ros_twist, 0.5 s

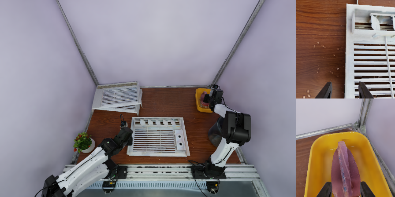R 519 -433 128, 80 -25 -55, -29 -96 1, 41. L 196 209 104, 58 -9 -81, -2 -100 9, 40. Camera -112 53 891, 63 2 -78, 0 -100 -2

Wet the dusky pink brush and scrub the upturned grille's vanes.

right_twist: {linear: {x: 0.000, y: 0.000, z: 0.000}, angular: {x: 0.00, y: 0.00, z: 0.00}}
right_gripper: {position: 0.040}
left_twist: {linear: {x: -0.001, y: 0.000, z: -0.001}, angular: {x: 0.00, y: 0.00, z: 0.00}}
left_gripper: {position: 0.040}
